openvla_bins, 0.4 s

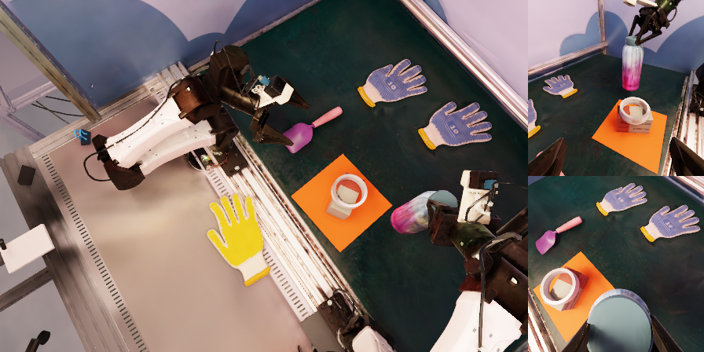R 363 61 665, 3 -45 89, 100 7 0, 51. L 71 -119 738, 90 43 6, -40 88 -28, 98. Camera 898, 0 -29 -96

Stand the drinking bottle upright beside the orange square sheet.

133 160 130 129 134 148 27 128 128 128 128 128 127 255
